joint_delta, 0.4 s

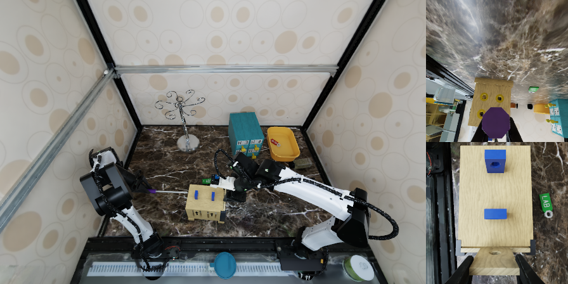R joints 56 85 75 -54 -14 -25, 166 12 193, 4 50 -87, 100 -9 -1, 44. L joints 34 105 75 -91 27 -46, 219 365 118, -12 -64 -76, 99 -6 -10, 18. Camera -137 68 883, 65 0 -76, 0 -100 1

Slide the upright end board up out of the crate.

R502507567413498503456 L500500500500500500482
